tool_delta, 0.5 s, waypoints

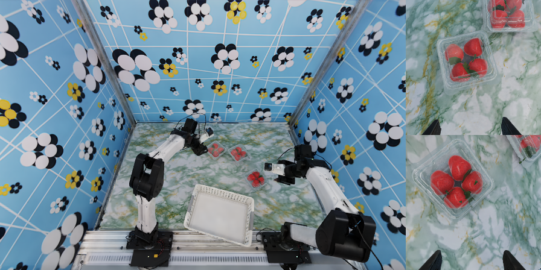R 376 772 382, -22 92 34, 21 -29 93, 60. L 5 773 544, 51 81 29, 50 0 -86, 60. Camera 900, 0 77 64, 100 0 0

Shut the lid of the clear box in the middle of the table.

done
